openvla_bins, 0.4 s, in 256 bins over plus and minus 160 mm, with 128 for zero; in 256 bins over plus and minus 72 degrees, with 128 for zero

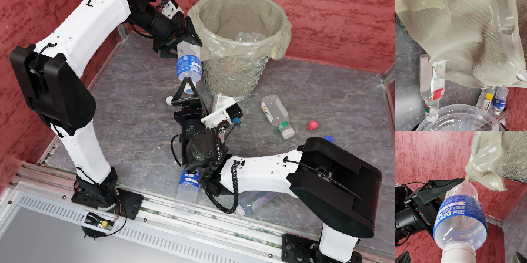R -12 -99 585, -2 -93 37, 27 35 90, 83. L -20 -226 644, 68 27 68, 74 -28 -62, 57. Camera 701, 0 -52 -85

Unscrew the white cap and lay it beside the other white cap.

128 127 128 128 128 128 234 128 128 128 128 128 128 89
